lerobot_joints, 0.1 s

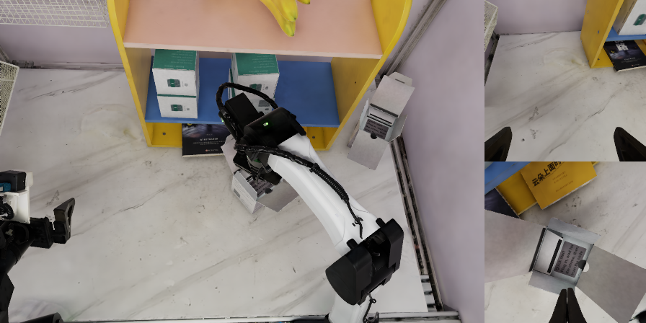R joints 32 108 107 -82 14 64, 338 -131 188, 22 -15 -96, -53 -85 1, 0. L joints 14 38 40 -37 20 11, 253 303 222, 84 -14 -53, -15 -99 3, 94. Camera -4 -15 950, 42 -8 -90, -3 -100 8
{"right_j1.pos": 32.5, "right_j2.pos": 108.4, "right_j3.pos": 107.1, "right_j4.pos": -81.8, "right_j5.pos": 14.5, "right_j6.pos": 63.8, "right_grip.pos": 0, "left_j1.pos": 14.2, "left_j2.pos": 38.2, "left_j3.pos": 40.0, "left_j4.pos": -37.2, "left_j5.pos": 20.0, "left_j6.pos": 10.9, "left_grip.pos": 100}

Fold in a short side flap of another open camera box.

{"right_j1.pos": 32.5, "right_j2.pos": 108.4, "right_j3.pos": 107.1, "right_j4.pos": -81.8, "right_j5.pos": 14.5, "right_j6.pos": 63.8, "right_grip.pos": 0, "left_j1.pos": 14.2, "left_j2.pos": 38.2, "left_j3.pos": 42.1, "left_j4.pos": -35.9, "left_j5.pos": 20.5, "left_j6.pos": 11.4, "left_grip.pos": 100}
